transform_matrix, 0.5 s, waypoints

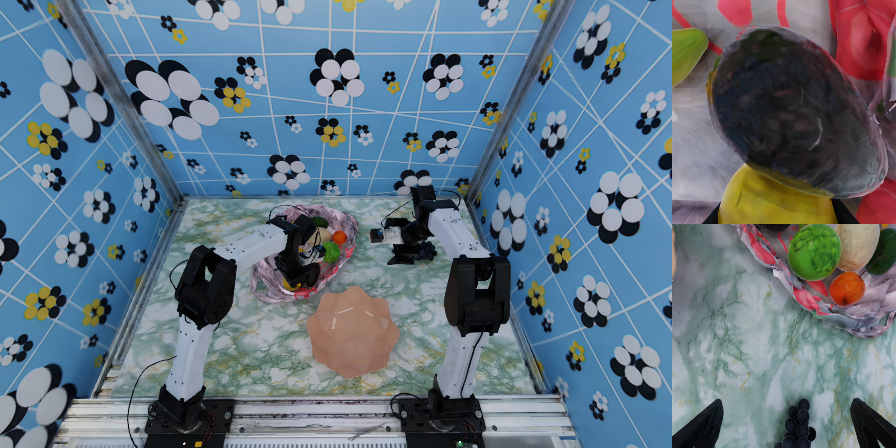R 418 -209 126, 19 47 -86, 96 11 27, 92. L 365 81 31, -1 0 -100, -81 -58 0, 56. Camera -116 -48 888, 64 0 -77, 0 -100 0
right matrix: -0.217 0.958 0.187 0.418 0.876 0.106 0.471 -0.209 0.432 0.266 -0.862 0.126; gripper: 0.092
left matrix: 0.580 -0.815 -0.006 0.365 -0.815 -0.580 0.003 0.081 -0.006 0.003 -1.000 0.031; gripper: 0.056

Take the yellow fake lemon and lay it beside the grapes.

right matrix: -0.374 0.888 0.269 0.403 0.640 0.036 0.768 -0.124 0.672 0.459 -0.581 0.170; gripper: 0.093
left matrix: 0.580 -0.815 -0.006 0.365 -0.815 -0.580 0.004 0.082 -0.007 0.003 -1.000 0.036; gripper: 0.015
